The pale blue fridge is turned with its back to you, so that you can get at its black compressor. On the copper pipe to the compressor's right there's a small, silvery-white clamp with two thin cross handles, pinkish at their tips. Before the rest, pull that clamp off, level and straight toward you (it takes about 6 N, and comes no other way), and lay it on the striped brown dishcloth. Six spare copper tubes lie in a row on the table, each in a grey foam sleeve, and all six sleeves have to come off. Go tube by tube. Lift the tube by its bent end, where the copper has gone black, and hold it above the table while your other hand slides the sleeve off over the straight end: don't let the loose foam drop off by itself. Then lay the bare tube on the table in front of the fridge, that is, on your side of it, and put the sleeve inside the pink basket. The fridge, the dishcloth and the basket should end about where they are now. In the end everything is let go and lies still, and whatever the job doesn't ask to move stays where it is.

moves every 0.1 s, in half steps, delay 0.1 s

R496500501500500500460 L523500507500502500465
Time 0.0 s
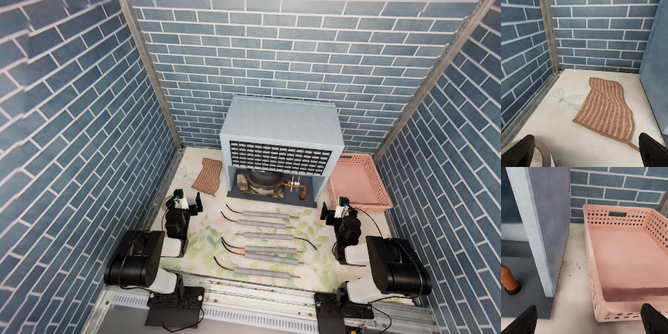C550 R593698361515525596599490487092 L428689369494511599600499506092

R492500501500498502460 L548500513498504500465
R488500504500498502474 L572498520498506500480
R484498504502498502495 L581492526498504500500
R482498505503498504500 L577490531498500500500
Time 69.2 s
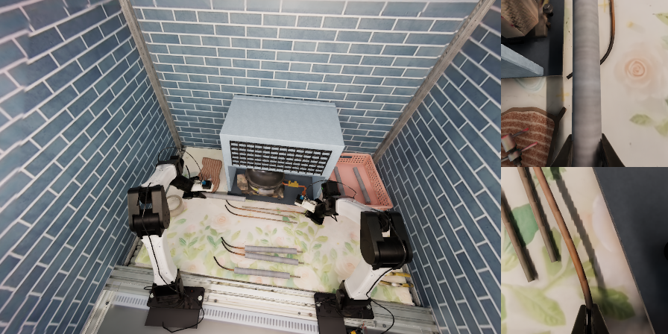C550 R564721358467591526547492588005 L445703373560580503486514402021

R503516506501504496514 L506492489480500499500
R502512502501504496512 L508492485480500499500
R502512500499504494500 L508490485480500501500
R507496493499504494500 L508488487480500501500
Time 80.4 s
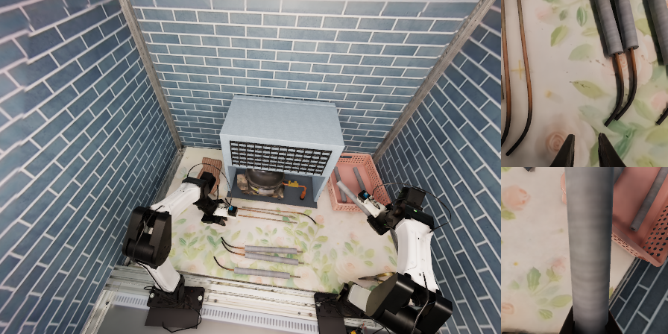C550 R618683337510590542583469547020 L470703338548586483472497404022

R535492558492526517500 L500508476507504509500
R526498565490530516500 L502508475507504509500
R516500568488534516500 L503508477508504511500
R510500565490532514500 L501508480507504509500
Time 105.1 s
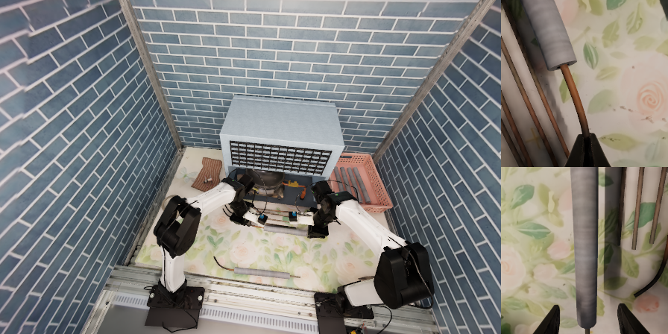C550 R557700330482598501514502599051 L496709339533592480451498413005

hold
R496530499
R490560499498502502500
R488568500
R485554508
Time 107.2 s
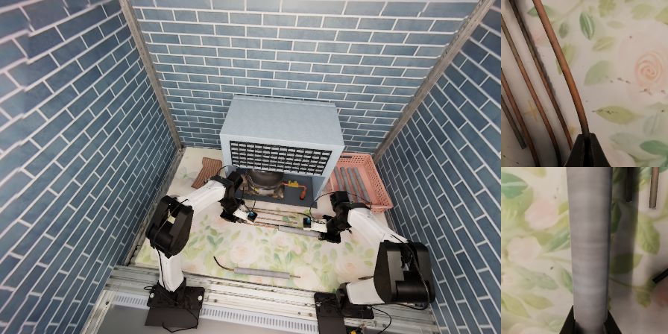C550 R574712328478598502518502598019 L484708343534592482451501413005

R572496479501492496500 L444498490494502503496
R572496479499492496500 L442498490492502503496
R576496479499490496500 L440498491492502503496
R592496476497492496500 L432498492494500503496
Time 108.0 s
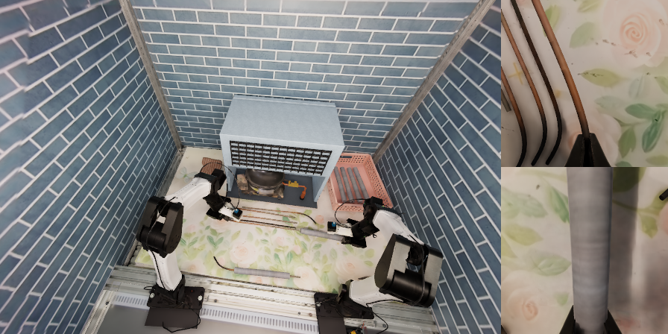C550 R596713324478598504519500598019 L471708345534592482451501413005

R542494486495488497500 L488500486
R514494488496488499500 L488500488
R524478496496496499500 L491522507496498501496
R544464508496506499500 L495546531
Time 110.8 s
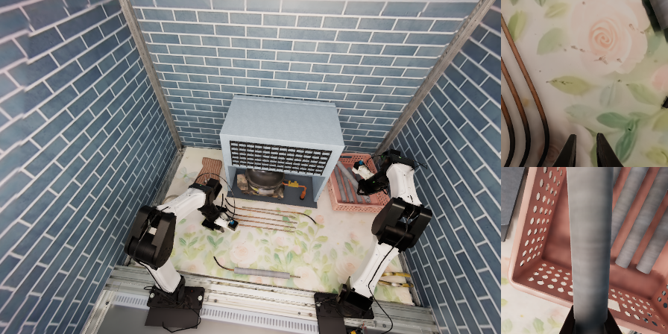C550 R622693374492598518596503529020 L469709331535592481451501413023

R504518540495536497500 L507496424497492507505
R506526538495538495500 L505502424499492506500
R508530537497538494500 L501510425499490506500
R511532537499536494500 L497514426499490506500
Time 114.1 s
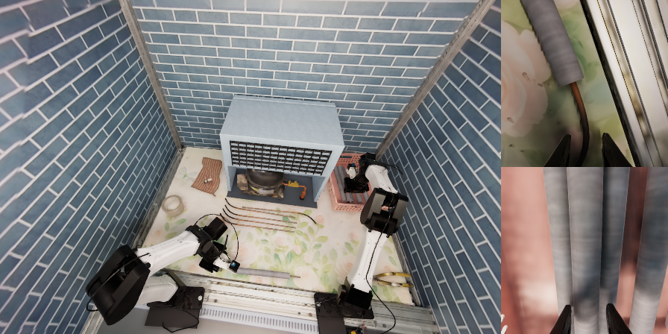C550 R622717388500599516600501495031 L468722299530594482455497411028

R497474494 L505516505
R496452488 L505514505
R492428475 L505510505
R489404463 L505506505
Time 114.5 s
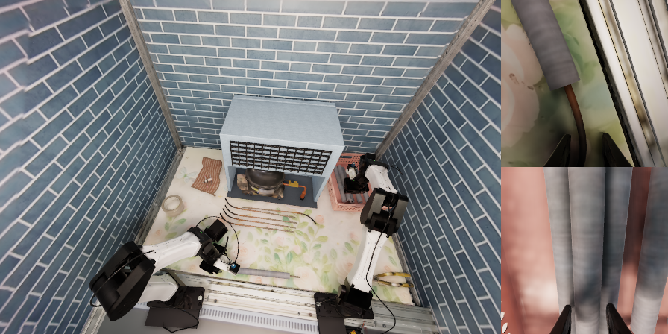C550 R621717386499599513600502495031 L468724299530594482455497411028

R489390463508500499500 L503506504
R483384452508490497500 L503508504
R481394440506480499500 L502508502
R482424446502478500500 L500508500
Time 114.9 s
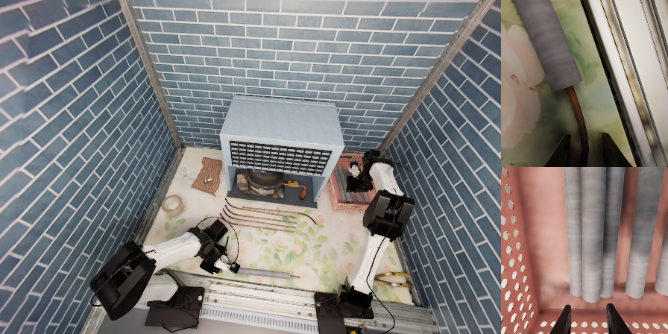C550 R619704381500599516600501498031 L469724299531593482455498411028

R478434436502470502500 L498510500500500500472
R474436431502464502500 L498508500500500502472
R479444442502470502500 L495508495496500503489
R481436440506468501500 L491508493
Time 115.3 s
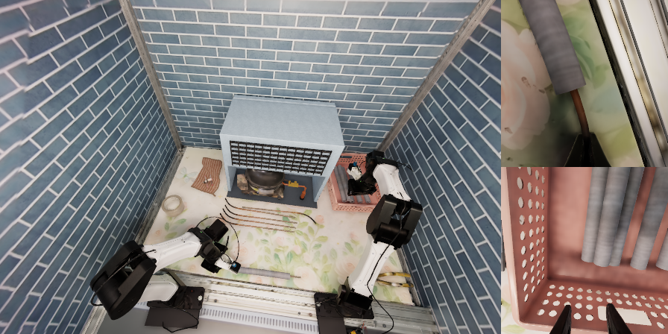C550 R616699373498599513599501511031 L470724300533593484455500411005

R480438434508464503500 L491508491
R483452440505470503500 L491508491
R477446439507466503500 L491508491
R470448436507462503500 L491508491
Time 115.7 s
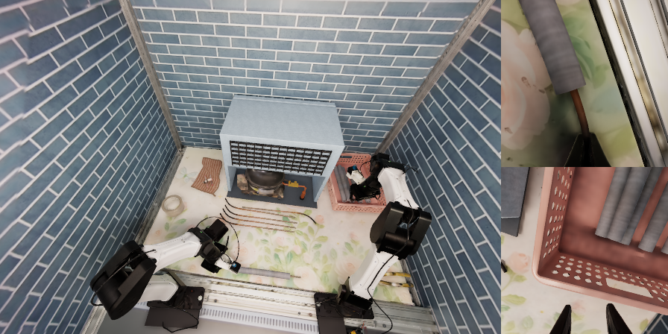C550 R613693364495599514596501527031 L470724300533593484455500411005

R471458442505468503500 L491508491
R465456439507466503520 L491506493
R458458435507464503520 L491502493
R464466445505470503512 L491502491
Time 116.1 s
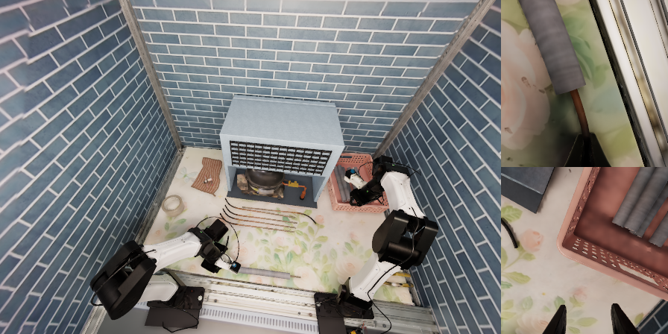C550 R609690356493599513591501540045 L470724300533593484455500411005

R452466447505466503500 L493488495
R441472446505462503500 L495472497
R446480451503468504500 L496472499
R437482455505466505500 L509454519
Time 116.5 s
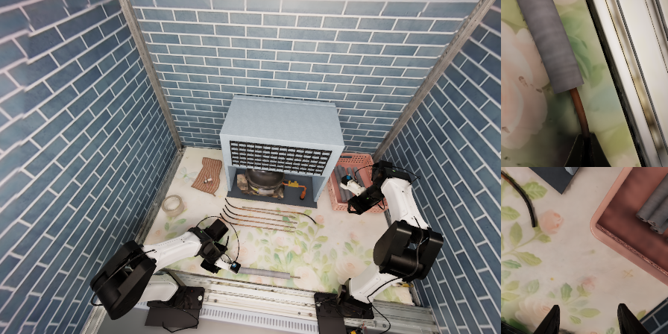C550 R603688348491599511584501554051 L469723300531593482455498411005

R431486458505464505500 L524440539
R440490464505470505500 L526444541
R433490470505466505500 L534452550
R429494472507464505500 L532460552
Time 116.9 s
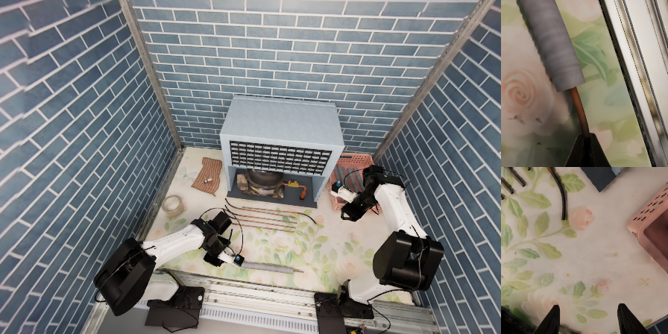C550 R594688342489599509573502568051 L473717305530594482455498411005

R440496475505472503500 L527466547
R432498476505468505500 L535464558
R430500478507466505500 L537466561503504495496
R444500480507472505500 L532470554501504496496
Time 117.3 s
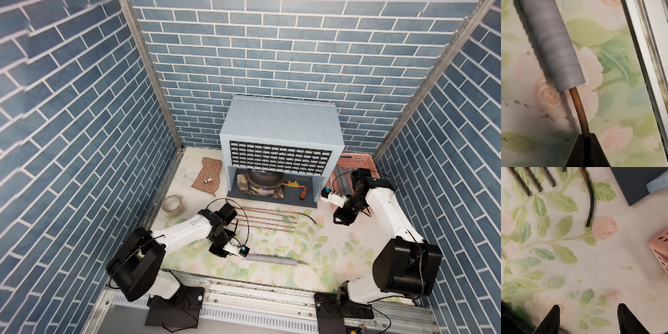C550 R584691339487599507561503579051 L478714312529594481456496411005

R434500479507470505500 L535470561503504493496
R431502482507468505500 L536468563501504494496
R443500484507474505500 L532470554501504494496
R437504485505470505500 L537470561501506492496
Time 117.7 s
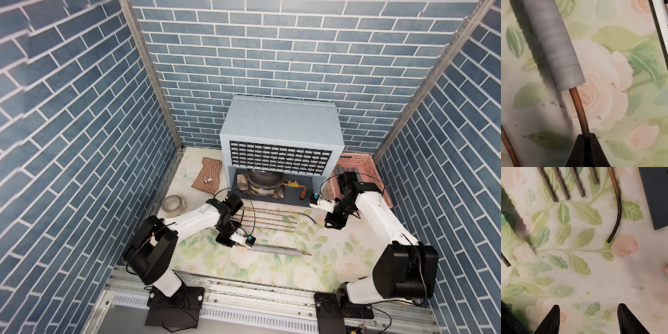C550 R573694336486599504546503589051 L484712322530594482455497411005

R433508488505468505500 L537470561501506492496
R446504490505474505500 L532474554499506492496
R444508490505472505500 L534478552499504492496
R450508493503476506500 L529480544499506492496
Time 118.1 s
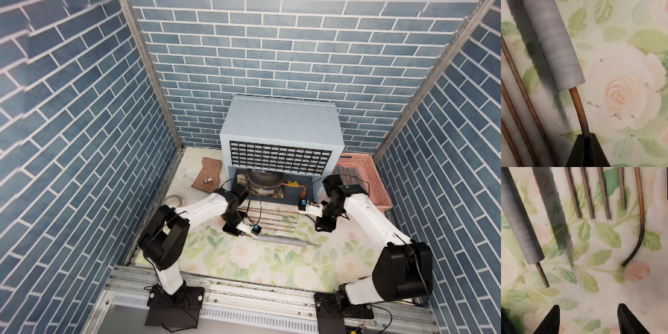C550 R566696335485599503534502594051 L488710330530594482454498411005

R450512493503476506500 L531480544499506492496
R457510494501480506500 L526482539499504492496
R467510495499484504500 L521482531497504492496
R473508496499488504500 L518482528497504492496
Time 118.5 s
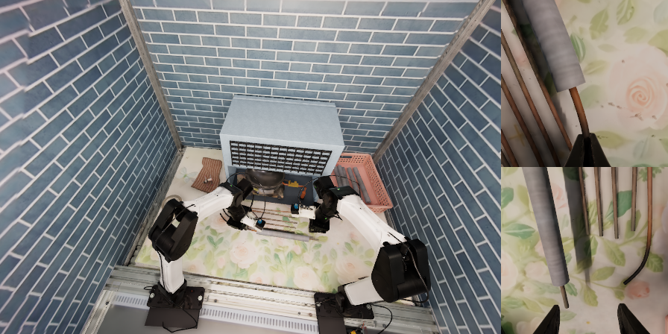C550 R559698335484599503524501597051 L492710336529594482452498412005

R475506496499488504500 L518482526499502490496
R477504495499490504500 L515482522499502490496
R481504495499490504500 L515480520499502490496
R481504495499490504500 L518480524499502490496
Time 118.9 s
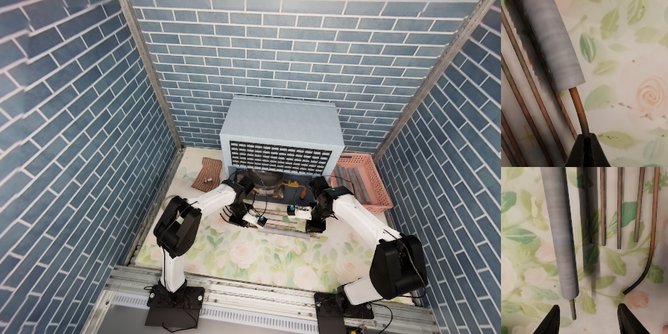C550 R556699335484599502519501598051 L494711339529594481452497412005

R481502495499490504500 L518482524499504490496
R483502492499492504500 L515482520497504490496
R487500492497494505500 L510482513497502490496
R493498493497496505500 L507482509497502492496
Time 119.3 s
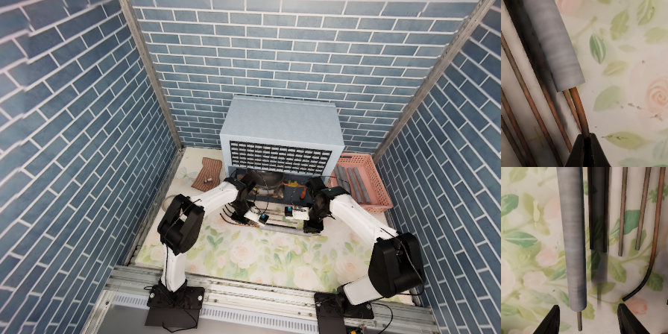C550 R554700335484599502515500599051 L496711342530594481452497413005

R495498493497496505500 L505482505499502492496
R495496493497496505500 L507482507499502492496
R495494493 L507482507499502490496
R495494493 L507482507499502492496
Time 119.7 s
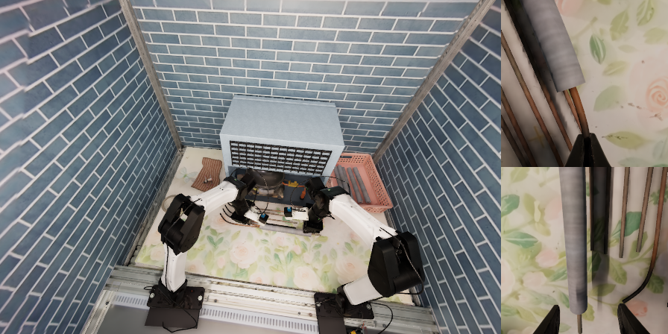C550 R553701335484599502514501599051 L496710342531593480451498413005

R497496494 L505488503
R499496496 L502494500
R500496498
R500496500
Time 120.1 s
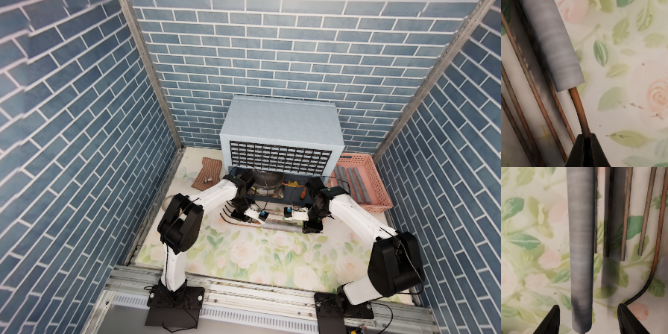C550 R553701335482598501513502599051 L497708342533592480451499413005

hold
R500496502
R500496502
R501496504
R501496504
R499496504
hold
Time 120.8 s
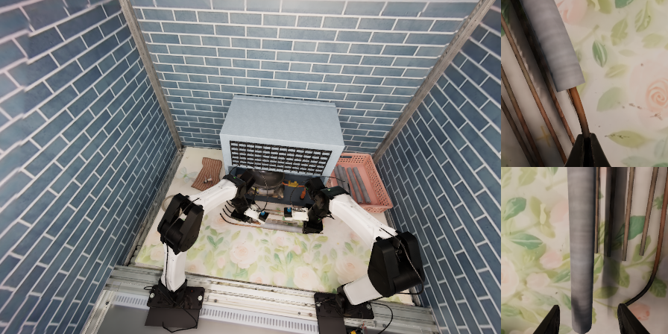C550 R553700334482598500513502599051 L497708342533592479450498413005

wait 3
R493528495502502500500
R487558492502504500500
R488560488
R489548494
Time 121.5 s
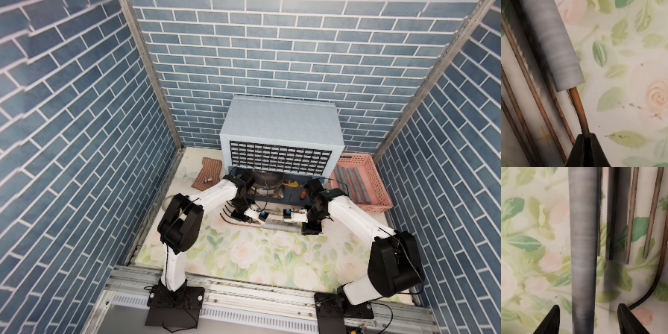C550 R552705332482598499513503599051 L497708342533592479450498413005

R490532503502506500500
R494526503502506500462
R499526496498506498462
R501522494495504497479
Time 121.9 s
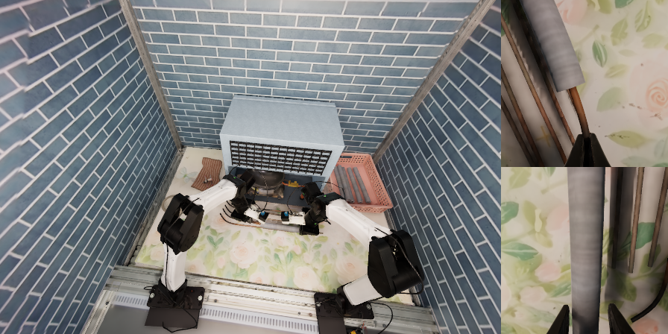C550 R550707333481598502514500599019 L496708342533592480451498413005

R503520493495504497494
R503520493495504497495
R503520493495504497495
R527518490495504497505 L484500502
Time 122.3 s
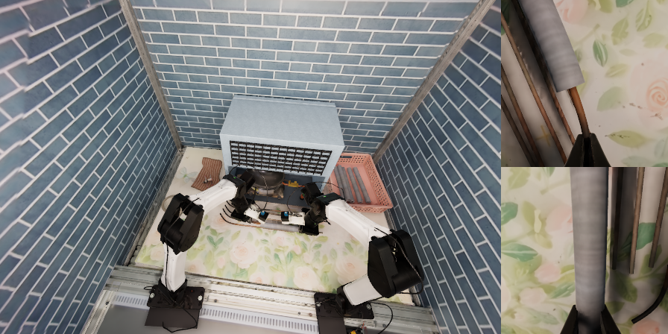C550 R550708333481598502514500599018 L496709342532592480451498413005

R553514486 L468498505
R580510482 L451498507
R598502479 L438496507
R600492479 L436490505
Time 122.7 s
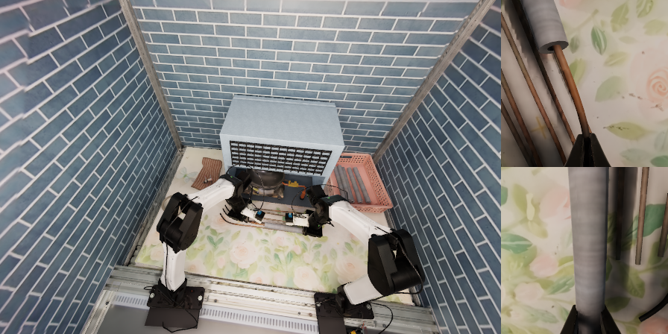C550 R557711333481598501517503598018 L492710344532592479451497413005

R570486482504494497500 L453482499
R570486480504492499500 L451478497
R576490479502492500500 L447478496
R591490474500492500500 L435482499
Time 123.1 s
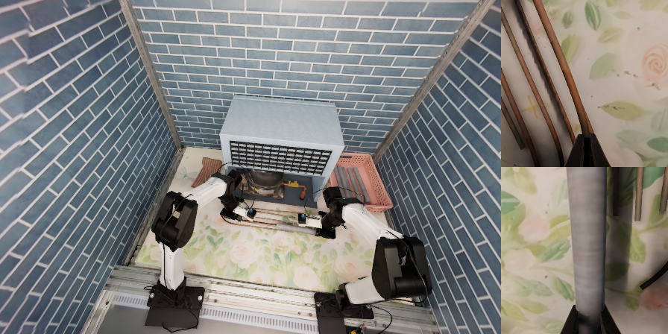C550 R571711331482598502519501598018 L483711346533592479452497413005

R566490478500490500500 L449482495
R563490476500490500500 L447482494
R571490475500490498500 L442482492
R587490473500492498500 L435482496
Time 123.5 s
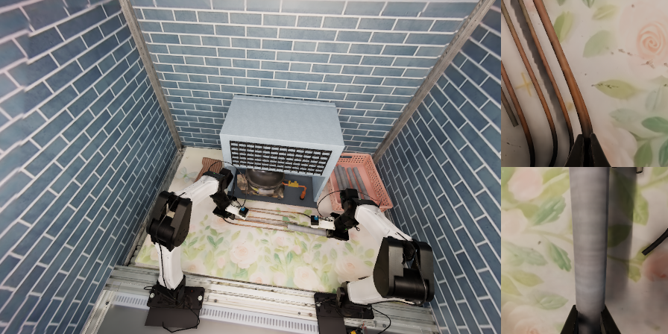C550 R583711329481598502520501598018 L475711348534592479452498412005

R563490476500490498500 L448482493
R562490479500486500500 L466482489502506502496
R568490480500486500500 L482484485502506502496
R574490483500488500500 L487484484
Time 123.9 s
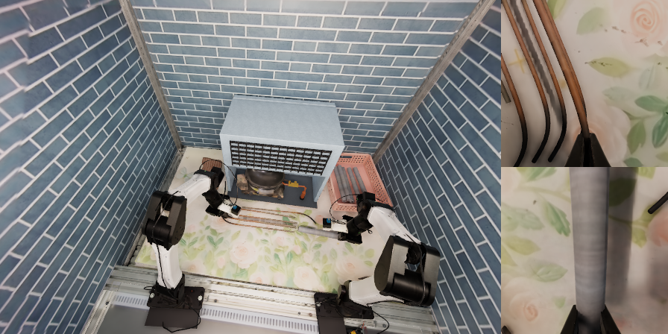C550 R594711327482598503520501598018 L469710349534592479452498412005

R551490488500490500500 L488482486
R521488491500488500500 L488482488
R530474500498498500500 L489506481
R552458507498508500500 L488532473
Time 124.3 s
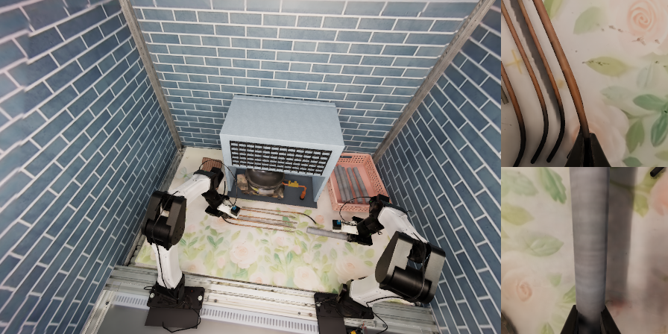C550 R601710326482598503519500598018 L469711348534591479452498413005

R552460509498510500500 L491532477
R550458513498522500500 L494542487506500501496
R545458516494532503500 L498548498510498499496
R553450531495544505500 L498550498508498499496
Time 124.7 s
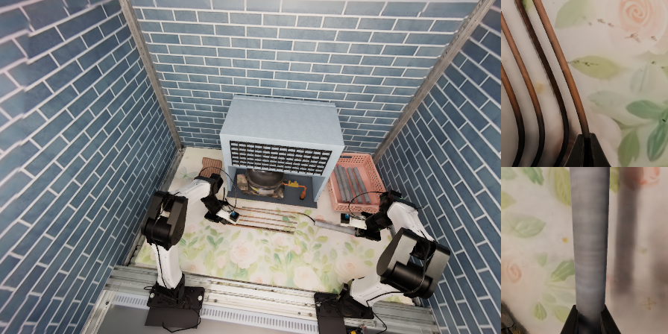C550 R610704331483598507529498596018 L468719344534591477452496413005

R557446542495552505500 L500540502506500501496
R534462523495538505500 L501524508506500501496
R526464526493540507500 L501518504
R525462531493546507500 L497518496
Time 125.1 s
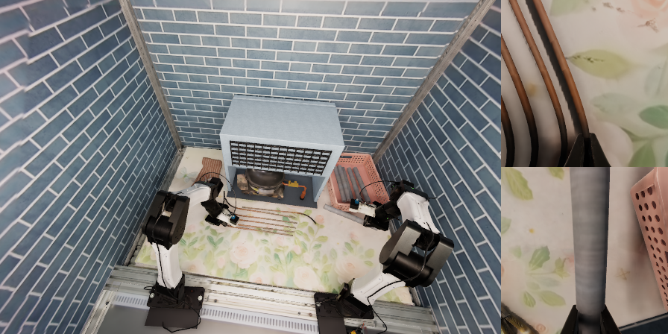C550 R618699338485598510548498588018 L468723345535592481452500412005

R532456554495554505500 L497514492
R532456564497558505500 L496514488
R524464567497560505500 L494508489496500503515
R516470570495560505500 L494506489496500503515
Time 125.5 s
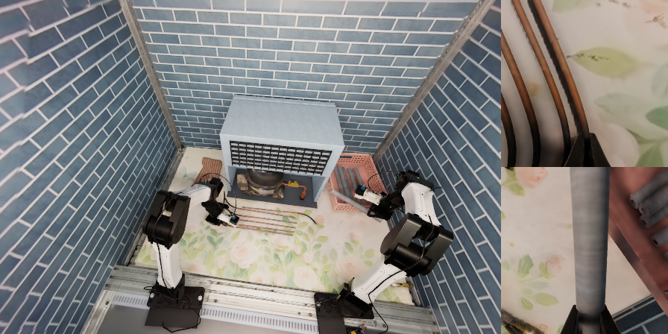C550 R625693350488598515569498572018 L468724345535592481452501412007

R509476573495560505500 L496504488496500503512
R509476577495560505500 L494502489
R509484577495562505500 L493494491
R509490577494562503500 L489484492
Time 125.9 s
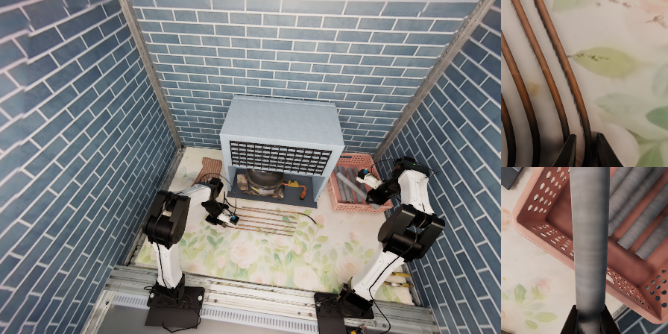C550 R626690362490598516584499554018 L468724345535592481452501412019

R511510571494562503500 L485468494
R512526569494562503500 L484452498
R515546558496564503500 L484438502
R516556556496564501500 L486430498
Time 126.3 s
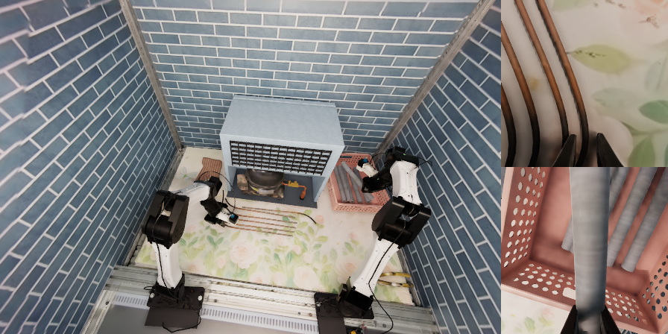C550 R627694376494598516597502524018 L466721346535592480453498412019

R519564550500554498500 L487430494
R522562551503544495500 L489434492
R523554545505534495500 L488442490
R519534532505522495500 L490458489
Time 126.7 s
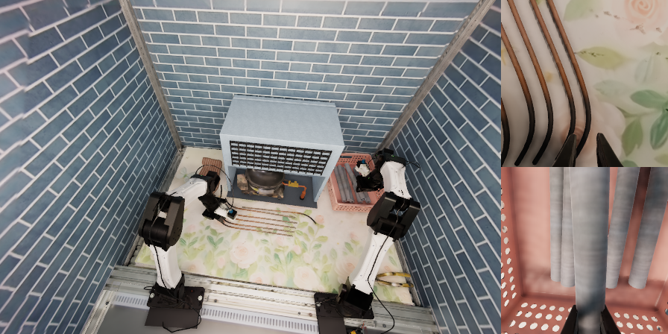C550 R629705382497599515600503501018 L466713347535592480453499412019

R516530526503514495500 L490464489
R513528522503506495500 L493466491
R511530521503504495500 L493466495
R511530519 L493466497
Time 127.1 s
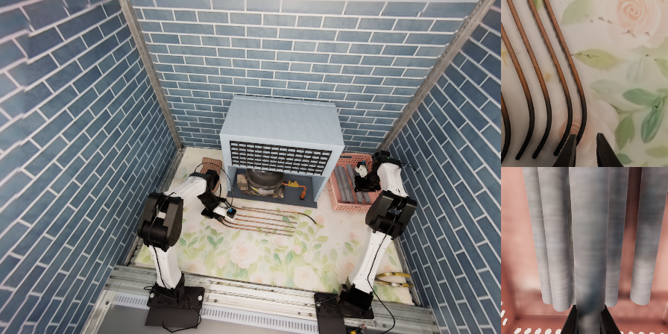C550 R630710385498599515600502496018 L465711346535591478452497412019

R511524517 L493466497
R508524513 L493468495
R508524511 L493468495
R508524511 L493470497
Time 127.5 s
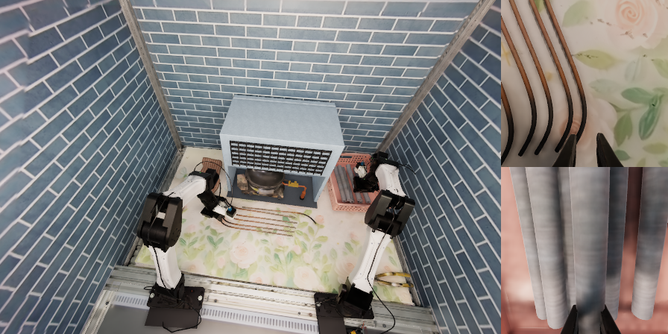C550 R631713386499599516600502495018 L465710346534591478452497412019

R508526511 L495470497
R507522509 L495472497
R505514507 L495474497
R505506505 L495474497
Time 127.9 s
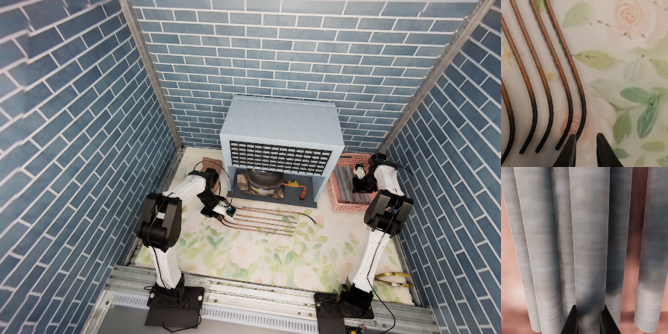C550 R631716387499599516600502495018 L465709346534591478452497412019

R505502505 L495474497
R505502503 L496478499
R505502503 L496488499
R505502503 L496498499
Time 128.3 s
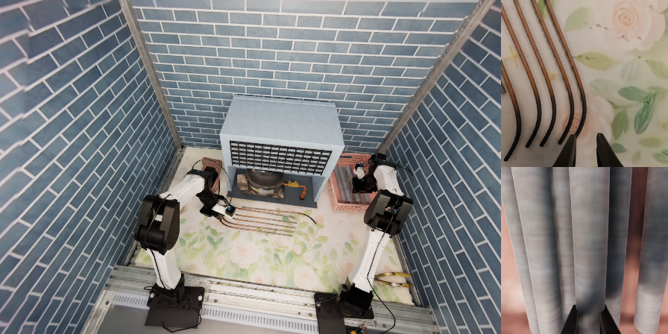C550 R631716387500599516600501495018 L465706346535592480452499412019

R502502502 L496504499
L498504500
L498504500
hold
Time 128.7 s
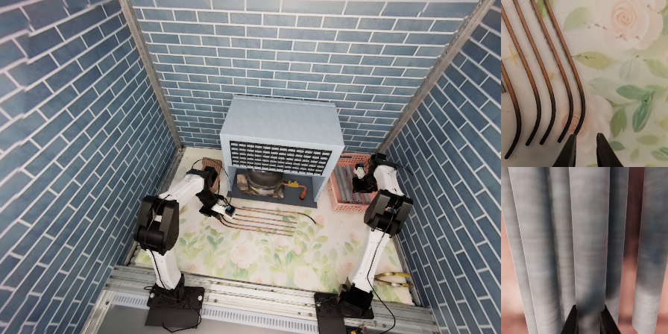C550 R632716388500599516600501495018 L464706346534592480452499412019

hold
hold
hold
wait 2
R500500500500498502514
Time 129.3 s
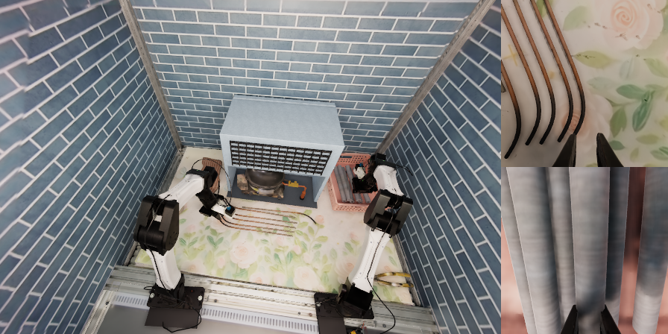C550 R632716388500599516600501495018 L464706346534592480452499412019

R500502500500498502514
R500500500500498500509
R500496500
R497458490
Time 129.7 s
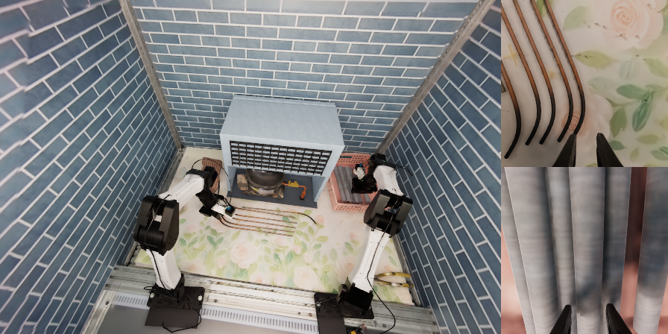C550 R631717388500599516600501495031 L464706346534592480452499412019

R491422481
R487378470
R487336464
R487352470508498497500
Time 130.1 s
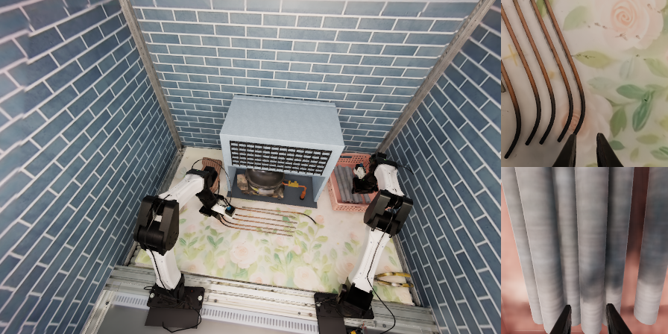C550 R630710385499599513600502495031 L464706346534592480452499412019

R490386475508498497500
R493434477
R495464482
R496470488
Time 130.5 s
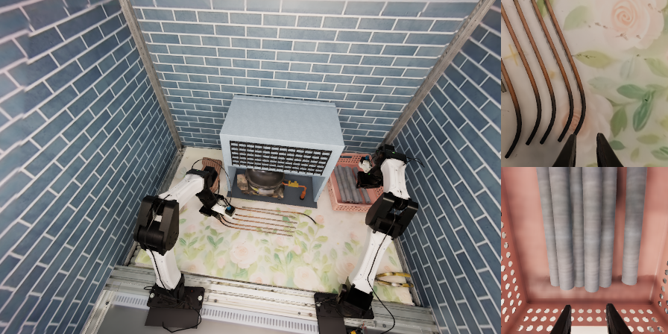C550 R629700383500599515600501495031 L464706346534592480452499412019

R499468492
R499468496
R502468498
R502472502506500499500
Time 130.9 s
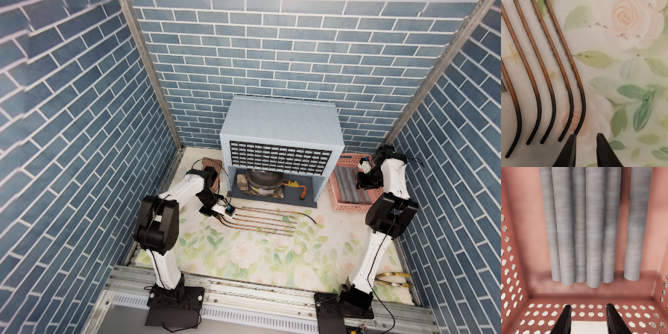C550 R629699382499599514600502495031 L464706346534592480452499412019

R502480502
R501492504
R498504500
R498508500
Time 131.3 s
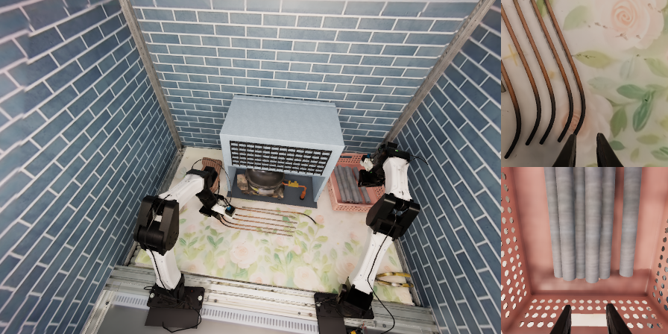C550 R629695382500599517600500496031 L464706346534592480452499412019

R498510500
R498508500
R498510500
R498508500
R500508500
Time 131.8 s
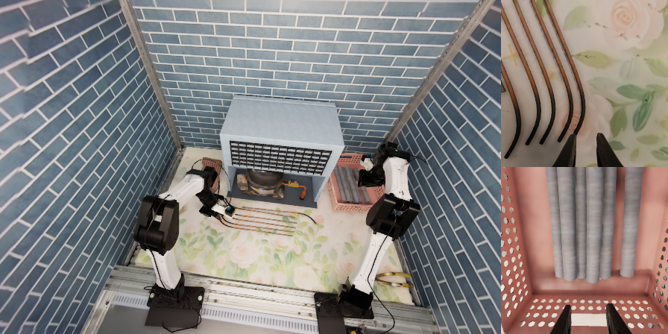C550 R629695383500599517600501496031 L464706346534592480452499412019

R500508500
R500508500
R500508500
R500508500
R500508500
R500508500
R500508500
R500508500
R500508500
R500508500
R500508500
R500506500
R500506500
R500504500
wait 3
